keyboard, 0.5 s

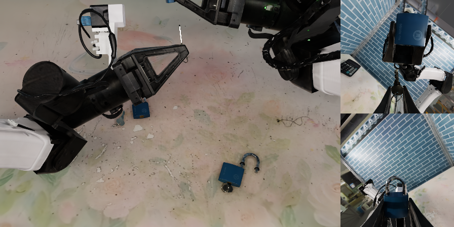R 2 335 428, -98 -18 7, -5 58 81, 37. L 7 412 383, 89 -32 32, 4 -66 -75, 19. Camera 716, -1 83 56, 100 1 0

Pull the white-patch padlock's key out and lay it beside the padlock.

R> a1 x37 L> r1 x6
